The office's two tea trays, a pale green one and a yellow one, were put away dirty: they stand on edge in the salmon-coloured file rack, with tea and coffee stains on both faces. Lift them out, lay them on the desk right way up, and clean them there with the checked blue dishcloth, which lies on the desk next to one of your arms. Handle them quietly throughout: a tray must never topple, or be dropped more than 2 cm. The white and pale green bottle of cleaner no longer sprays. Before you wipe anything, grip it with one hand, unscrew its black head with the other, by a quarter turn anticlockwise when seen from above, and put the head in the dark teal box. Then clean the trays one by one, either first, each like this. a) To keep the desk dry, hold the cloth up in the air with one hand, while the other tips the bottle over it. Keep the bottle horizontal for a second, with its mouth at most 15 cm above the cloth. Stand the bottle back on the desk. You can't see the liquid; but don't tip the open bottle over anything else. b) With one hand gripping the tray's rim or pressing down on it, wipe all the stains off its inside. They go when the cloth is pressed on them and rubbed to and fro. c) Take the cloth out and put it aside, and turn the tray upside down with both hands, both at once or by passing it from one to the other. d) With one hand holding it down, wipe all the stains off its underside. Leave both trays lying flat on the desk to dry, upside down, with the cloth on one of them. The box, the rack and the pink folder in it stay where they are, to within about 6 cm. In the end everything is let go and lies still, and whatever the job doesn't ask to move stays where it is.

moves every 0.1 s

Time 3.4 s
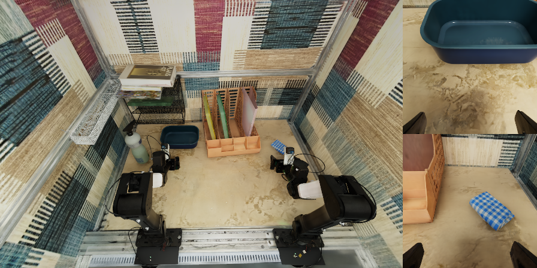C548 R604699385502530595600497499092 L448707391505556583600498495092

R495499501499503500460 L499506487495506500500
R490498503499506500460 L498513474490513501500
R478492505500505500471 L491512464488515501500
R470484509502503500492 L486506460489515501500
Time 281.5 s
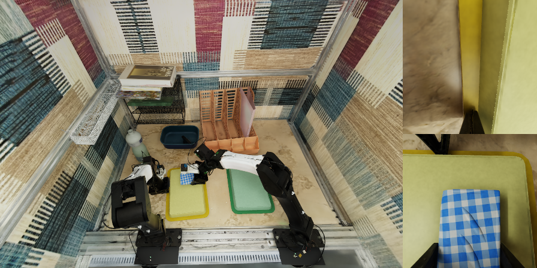C548 R481711359439579494489499599059 L449719344528596504596472509000

R529458495498505508490 L500507494
R531459501501506508490 L500507494
R528463508503507508490 L500508494
R523469511504507507490 L500508494
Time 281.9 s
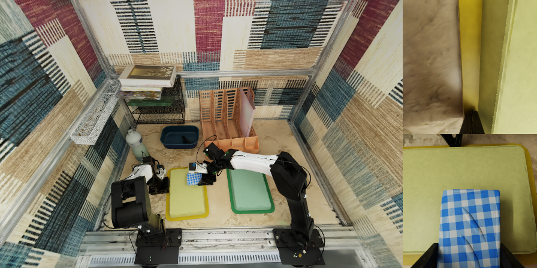C548 R492705356437577493493503600059 L449719344528596504596472509000

R519476508503506506490 L500508494
R516478507503505505490 L500508494
R513478507503504505490 L500508494
R511477507503504506490 L500508494
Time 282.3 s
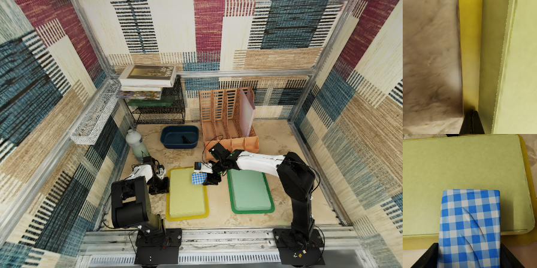C548 R497704356437577495496503600059 L449719344528596504596472509000

R509477507503503506490 L500508494
R508478507503503505490 L500508494
R508478507503503505490 L500508494
R509479506504503505490 L500508494
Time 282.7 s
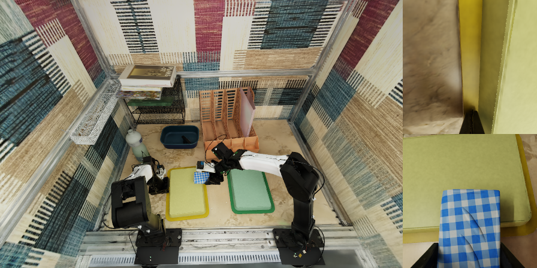C548 R500704356436577496498504600059 L449719344528596504596472509000

R507479505504503505490 L500508494
R503479506504502505490 L500508494
R500479507504502505490 L500508494
R500480507504502505490 L500507494
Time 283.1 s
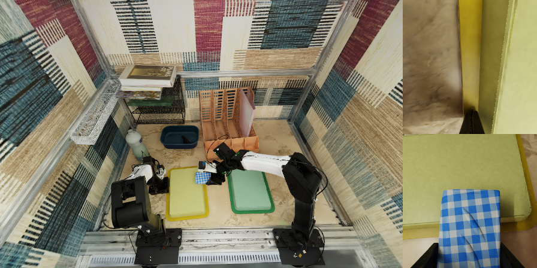C548 R502704356436577496498503600059 L449719344528596504596472509000

R500480507504502505490 L500507494
R500480507503502505490 L500508494
R500482506503502504490 L500508494
R499488504502501503490 L500507494
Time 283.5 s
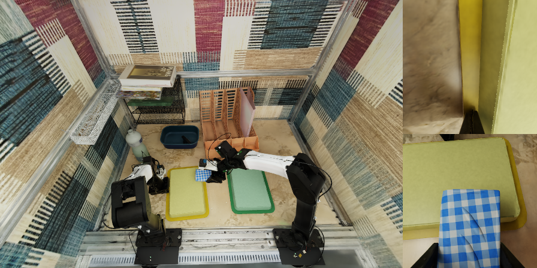C548 R502699357433575500500500600059 L449719344528596504596472509000

R499495502 L500508494
L500508494
L500508494
L500507494
L500507494
L500507494
R510501501500501500490 L501502492496499499500
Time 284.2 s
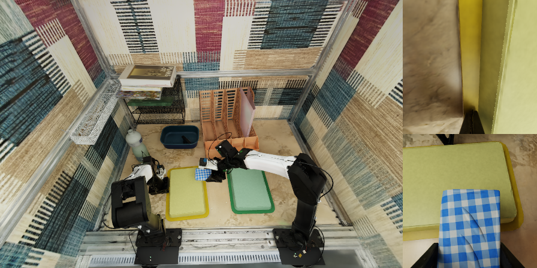C548 R502698358433574500500500600059 L449719344528596504596472509000

R520500502501503501490 L502496489494499499500
R534501501501504500490 L501486489494499499500
R541499501501505500490 L501475491495500499500
R536497500502503501490 L500470494496500499500
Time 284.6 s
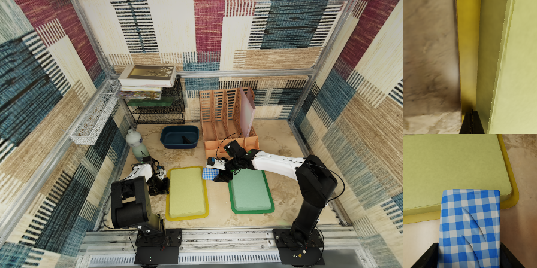C548 R513699359433574504507501600059 L450717342529596499595471510000

R536498499502503501490 L496463500
R538501497501502500490 L492460500501500500500
R538502496501502500490 L490460498
R540502497501502499490 L486459498501501501540
